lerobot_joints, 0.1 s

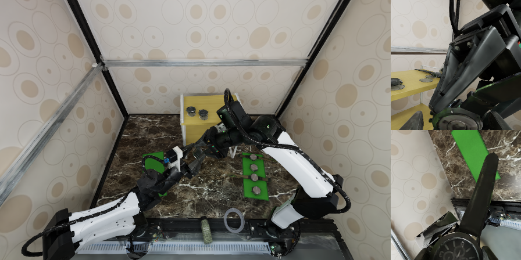R joints 50 92 114 -70 -21 80, 210 30 371, 12 72 -69, -34 -62 -70, 46. L joints -56 49 26 43 -6 0, 201 44 366, 62 -72 32, -77 -64 6, 61. Camera -119 53 876, 64 0 -77, 0 -100 1
{"right_j1.pos": 50.5, "right_j2.pos": 91.6, "right_j3.pos": 114.2, "right_j4.pos": -69.8, "right_j5.pos": -21.2, "right_j6.pos": 80.3, "right_grip.pos": 50, "left_j1.pos": -56.4, "left_j2.pos": 49.1, "left_j3.pos": 25.5, "left_j4.pos": 42.9, "left_j5.pos": -6.2, "left_j6.pos": -0.3, "left_grip.pos": 65}

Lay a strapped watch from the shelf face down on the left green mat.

{"right_j1.pos": 50.4, "right_j2.pos": 91.5, "right_j3.pos": 114.1, "right_j4.pos": -69.8, "right_j5.pos": -21.1, "right_j6.pos": 80.2, "right_grip.pos": 44, "left_j1.pos": -56.2, "left_j2.pos": 50.1, "left_j3.pos": 26.1, "left_j4.pos": 44.0, "left_j5.pos": -6.0, "left_j6.pos": -0.6, "left_grip.pos": 66}
